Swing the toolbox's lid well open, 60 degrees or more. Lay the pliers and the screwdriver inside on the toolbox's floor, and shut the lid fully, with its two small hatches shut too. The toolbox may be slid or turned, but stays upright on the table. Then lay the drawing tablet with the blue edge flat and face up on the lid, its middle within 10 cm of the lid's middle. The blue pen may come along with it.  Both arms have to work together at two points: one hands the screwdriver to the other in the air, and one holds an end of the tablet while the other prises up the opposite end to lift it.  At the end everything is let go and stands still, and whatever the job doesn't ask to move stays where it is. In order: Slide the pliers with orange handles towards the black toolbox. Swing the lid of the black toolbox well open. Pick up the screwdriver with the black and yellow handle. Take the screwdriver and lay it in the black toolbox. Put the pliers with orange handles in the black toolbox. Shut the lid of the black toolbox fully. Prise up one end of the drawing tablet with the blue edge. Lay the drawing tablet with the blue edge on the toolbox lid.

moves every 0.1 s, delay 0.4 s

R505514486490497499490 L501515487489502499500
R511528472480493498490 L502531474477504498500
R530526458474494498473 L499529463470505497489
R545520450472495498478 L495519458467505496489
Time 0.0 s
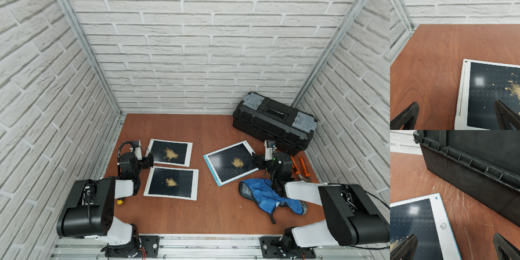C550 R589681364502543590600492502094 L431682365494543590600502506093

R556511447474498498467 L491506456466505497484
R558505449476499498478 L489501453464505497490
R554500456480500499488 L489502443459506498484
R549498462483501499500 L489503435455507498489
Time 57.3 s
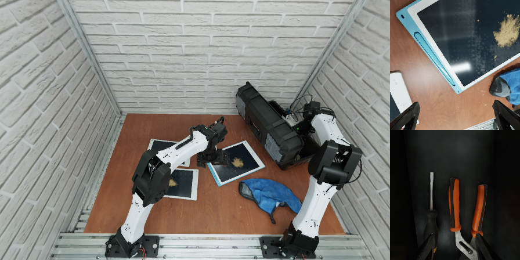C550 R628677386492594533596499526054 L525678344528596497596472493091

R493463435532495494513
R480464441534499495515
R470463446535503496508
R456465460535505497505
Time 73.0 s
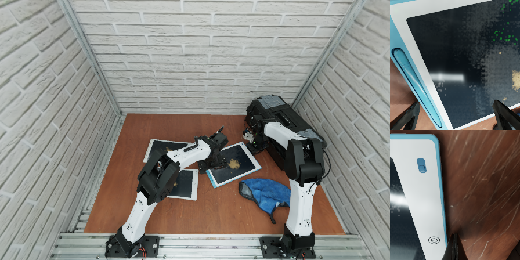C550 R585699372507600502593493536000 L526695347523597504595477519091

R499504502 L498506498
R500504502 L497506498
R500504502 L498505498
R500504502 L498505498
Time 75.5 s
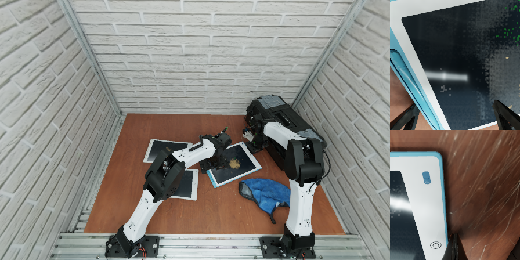C550 R584699374507600505593492536000 L527696348516599502597484520091

R500501496 L519490507503501493500
R500501497 L518490508503501493500
R500501497 L518490507503501493500
R500501497 L518490507503501493500
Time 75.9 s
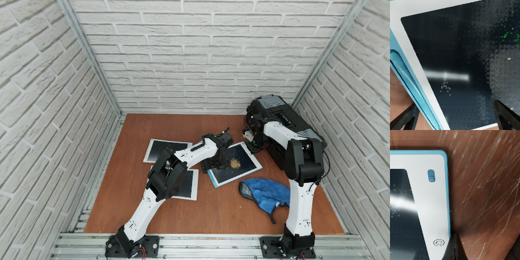C550 R584699374507600505593492536000 L528697348514599501597486520091

R500501497 L518490508504501493500
R499501498 L518490507504501493500
R498501498 L516490507503500493500
R496501498 L515491506503500493500
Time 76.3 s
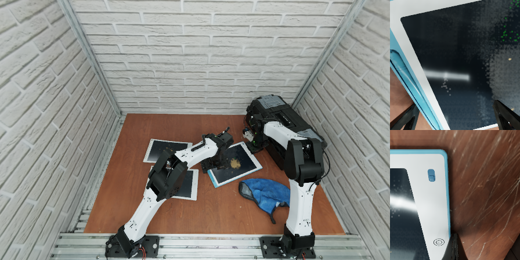C550 R585699373507600504593492536000 L528697348513599501597487520091

R495501498 L513491506503500493500
R494501498 L512491505503501494500
R494501498 L512491505503501494500
R495501498 L511492505503501494500
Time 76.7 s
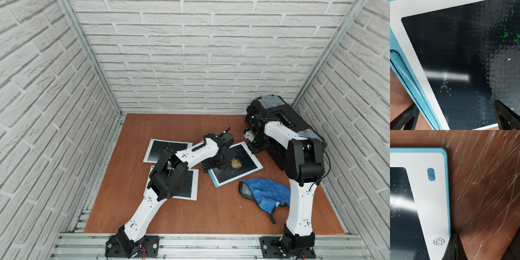C550 R586699373508600504593491535000 L529697349514599501597486520092

R495501498 L511492505503500494500
R495501498 L511492505503500494500
R495501498 L511492505503501495500
R495501498 L511492505503501495500
R495501498 L511492505503501494500
R495501498 L511492505503501494500
R496501498 L511492505503501495500
R496501499 L511492505503500495500
R496501499 L511492505503500495500
R496501499 L511492505503501495500
R496501499 L511492505503501494500
R496503499 L510489504502501495500
R496504499 L509487503502501496500
R496504499 L509484503502501496500
R496504499 L509482503502501496500
R496504499 L513480511507499494500
R496504498 L518478519512498492500
R496504498 L518477520517497492500
